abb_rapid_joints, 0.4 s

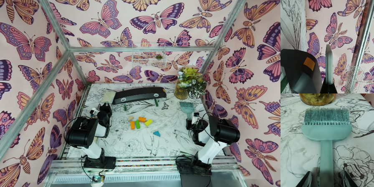R joints -14 107 13 64 -11 -6, 341 -356 12, 86 -2 -50, -3 -100 -1, 50. L joints -3 94 15 76 -14 -94, 380 325 156, 98 19 -4, 3 8 100, 3. Camera -118 43 898, 63 3 -77, 5 -100 1
T_ROB_R: MoveAbsJ [-14.1,107.1,12.7,63.8,-11.1,-6.5], vmax, fine, tool0;
T_ROB_R: g_MoveTo 50.3;
T_ROB_L: MoveAbsJ [-3.1,93.6,14.6,76.2,-14.0,-94.4], vmax, fine, tool0;
T_ROB_L: g_MoveTo 3.0;

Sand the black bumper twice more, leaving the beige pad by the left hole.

T_ROB_R: MoveAbsJ [-11.7,87.6,15.0,43.1,-7.4,-5.5], vmax, fine, tool0;
T_ROB_R: g_MoveTo 31.7;
T_ROB_L: MoveAbsJ [-13.0,99.9,21.4,77.3,-24.7,-100.9], vmax, fine, tool0;
T_ROB_L: g_MoveTo 0.0;
